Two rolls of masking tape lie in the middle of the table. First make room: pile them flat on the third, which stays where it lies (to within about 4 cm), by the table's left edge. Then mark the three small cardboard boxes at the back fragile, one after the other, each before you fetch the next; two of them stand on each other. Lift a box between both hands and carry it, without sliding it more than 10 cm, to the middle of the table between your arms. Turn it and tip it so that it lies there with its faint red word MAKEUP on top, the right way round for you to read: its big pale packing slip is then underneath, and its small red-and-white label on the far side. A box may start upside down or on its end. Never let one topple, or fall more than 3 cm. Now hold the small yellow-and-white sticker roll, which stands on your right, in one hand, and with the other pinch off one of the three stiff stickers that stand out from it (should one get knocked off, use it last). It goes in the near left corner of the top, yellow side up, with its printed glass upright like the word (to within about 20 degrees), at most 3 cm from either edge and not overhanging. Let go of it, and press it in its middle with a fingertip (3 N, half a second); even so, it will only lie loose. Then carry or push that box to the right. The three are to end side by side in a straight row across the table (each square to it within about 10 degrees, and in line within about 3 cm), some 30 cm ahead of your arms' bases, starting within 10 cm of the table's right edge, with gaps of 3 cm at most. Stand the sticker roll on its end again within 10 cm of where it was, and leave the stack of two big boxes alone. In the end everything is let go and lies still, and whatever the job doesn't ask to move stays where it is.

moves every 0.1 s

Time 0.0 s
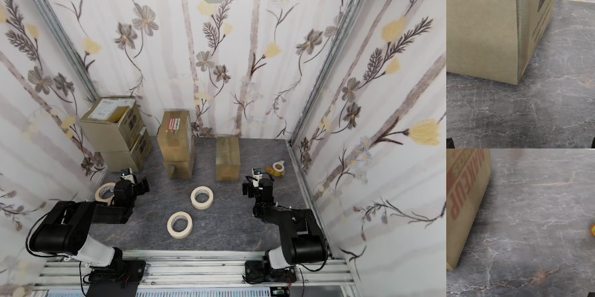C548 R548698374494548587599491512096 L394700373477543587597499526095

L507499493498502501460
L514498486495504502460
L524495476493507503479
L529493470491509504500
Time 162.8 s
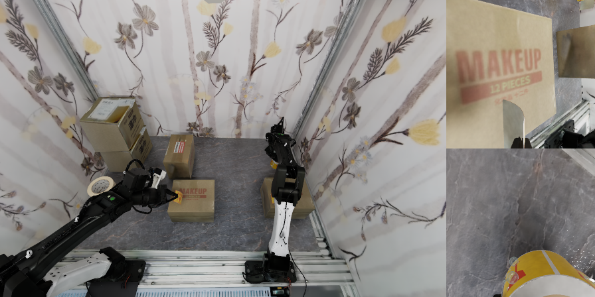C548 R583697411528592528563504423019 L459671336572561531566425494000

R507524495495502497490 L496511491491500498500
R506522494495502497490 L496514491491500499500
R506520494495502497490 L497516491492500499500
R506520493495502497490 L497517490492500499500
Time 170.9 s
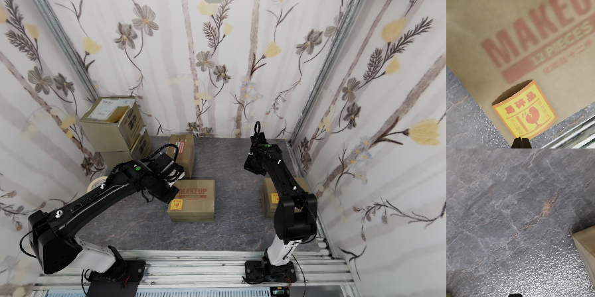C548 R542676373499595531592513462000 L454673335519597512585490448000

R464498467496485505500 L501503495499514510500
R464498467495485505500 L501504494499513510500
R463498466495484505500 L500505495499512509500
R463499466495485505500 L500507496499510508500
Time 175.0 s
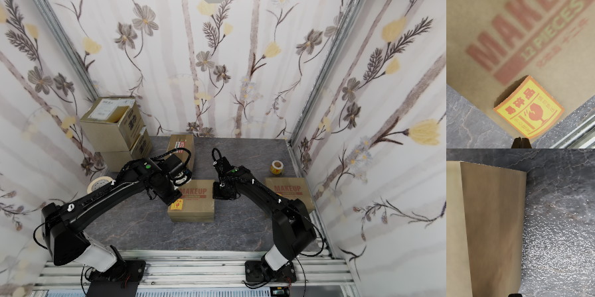C548 R503689345474596513597525505000 L454674334509599511572501431000

L490488497
L492491496
L494493496
L496495496
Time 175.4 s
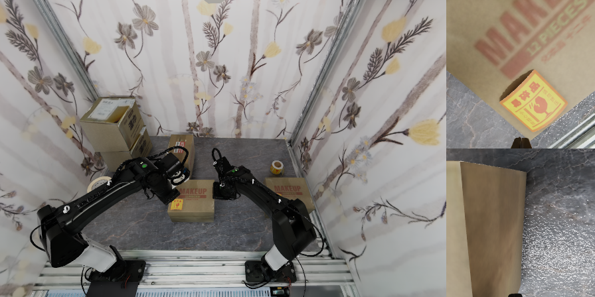C548 R503689345474596513597525505000 L453672334509599512572501431000

L496495496
L496495496
L496495496
L497495497
L498497498
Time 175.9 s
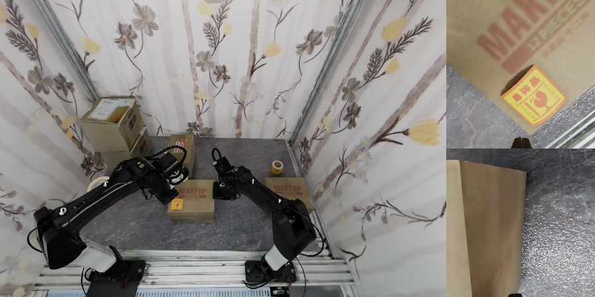C548 R503689345474596512597525505000 L452671333510599512573501431000

hold
hold
hold
hold
L494502503501503499500
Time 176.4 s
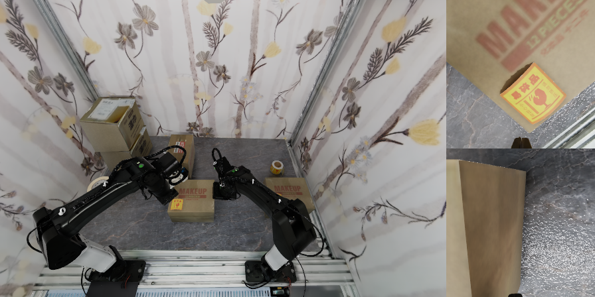C548 R503689345474596512597525505000 L452671333510599511573500431000

R501499501 L488504506502506497500
L480508510503511495500
R501498501 L476512511503515493500
R501498501 L478517512504520490500
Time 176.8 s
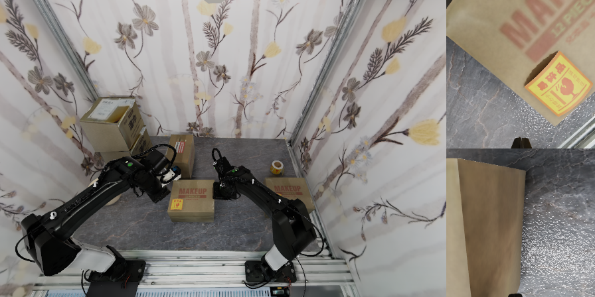C548 R503689345475596512597525505000 L443672336516598513568498427000

R502497501 L482519512506524487500
R502497501 L488521511507526484500
R502496501 L493520511509527482500
R501496501 L500520510510528481500
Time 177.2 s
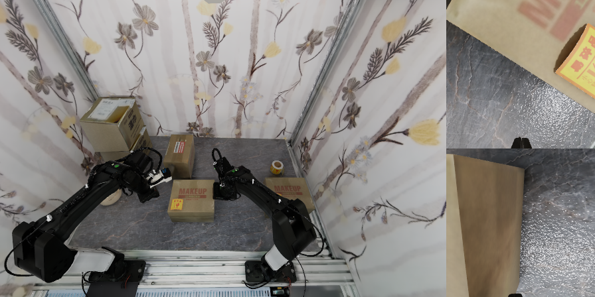C548 R503690344475596512597525505000 L435679340531594512554493416000

R501495502 L504519510511528481500
R501495502 L510518509511528481500
R502495502 L513519509511528481500
R502495501 L515521508510526483500
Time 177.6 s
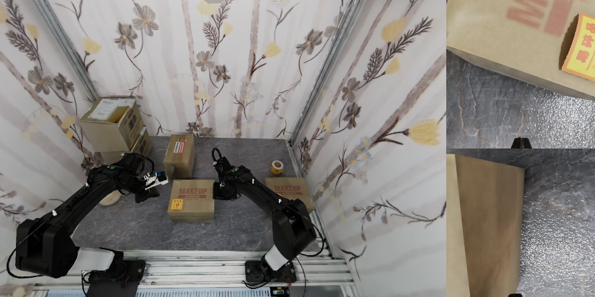C548 R503689344475596511597525505000 L434684343549587511532494405000

R502495501 L516522506508525484500
R502494501 L516519504508522485500
R502494502 L515517503507519486500
R502494502 L513515501505516488500
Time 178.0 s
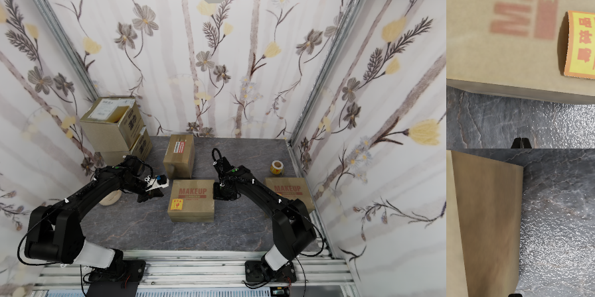C548 R503689344475596511597524505000 L437689345560580507513499401000

R502493502 L512514500503513489500
R500499503502501501500 L512516499502510491500
R496504504 L513518498500507493500
R489513506502502500500 L517521497498504495500
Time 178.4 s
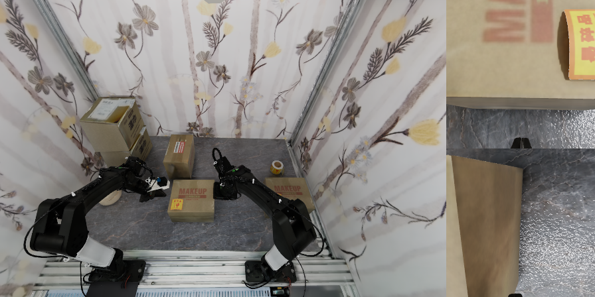C548 R503689345475596512597525505000 L439692347565576505504503400000

R484522508502502500500 L520523497497502496500
R473517507502500504500 L526512496498503494500
R465507506502499508500 L531501496499503491500
R461495503503497512500 L533492495498504488500
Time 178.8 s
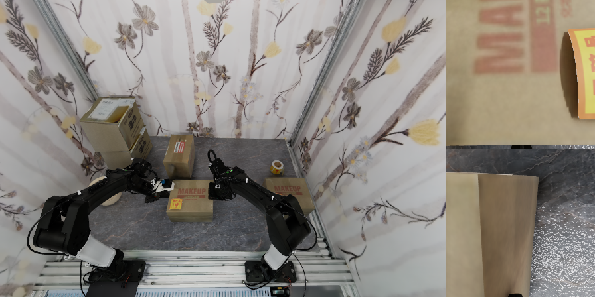C548 R497693346473595513596526505000 L444694347566575505502505400000

R457487501502495516500 L533489492497505486500
R459482499502493516500 L531484489497506486500
R462476498503492516500 L529478487497507486500
R463466496503492516500 L530468487497507486500
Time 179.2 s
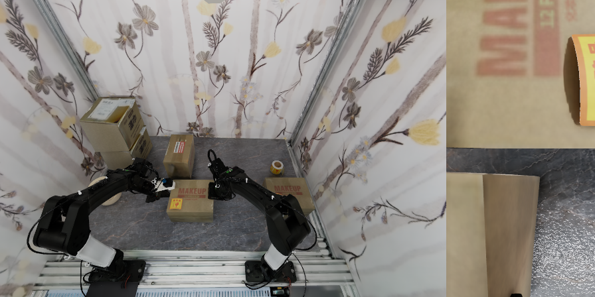C548 R498692346474596512597526504000 L445694347566575505503504400000

R464458495503491517500 L531457487497507485500
R474460495502491517500 L541458493498507483500
R485466494501490517500 L551465496499507482500
R493474496502490517500 L559476496499508481500
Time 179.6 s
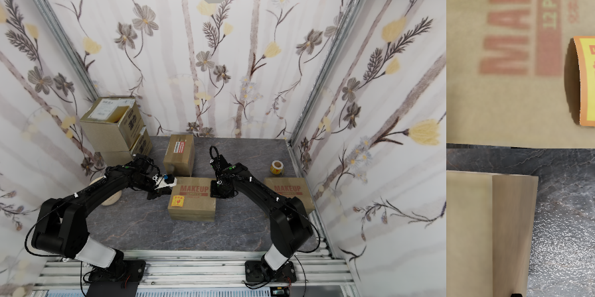C548 R502687345475596510597524503000 L449688348567574505503504400000

R494479498502490518500 L561481498499508481500
R494483498503490518500 L561481501500508481500
R494487496502489518500 L562481503501508481500
R495488496502489518500 L563479503502508481500
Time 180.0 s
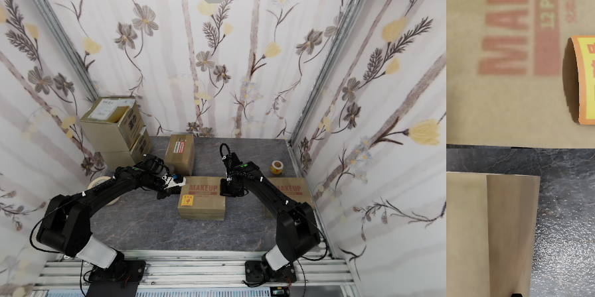C548 R512685346475596511597525502000 L459688349570571504503503400000

R496487496502489518500 L563476504503508481500
R496487496502489518500 L564476504503508482500
R497488496502489518500 L564476504504508482500
R497489496502488518500 L565477503504507482500
